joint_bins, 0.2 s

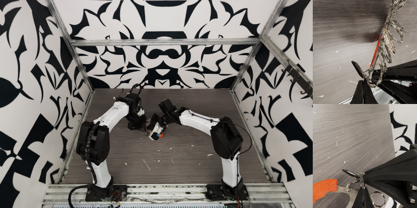R joints 41 117 87 -25 -36 -111, 317 98 121, -3 75 -66, 29 64 71, 1. L joints -17 105 83 -63 24 -16, 306 128 120, -10 -41 -90, -3 -91 42, 3. Camera -128 61 899, 63 -1 -78, -1 -100 1

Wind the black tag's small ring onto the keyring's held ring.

128 128 128 128 128 128 1 129 128 129 126 128 130 0
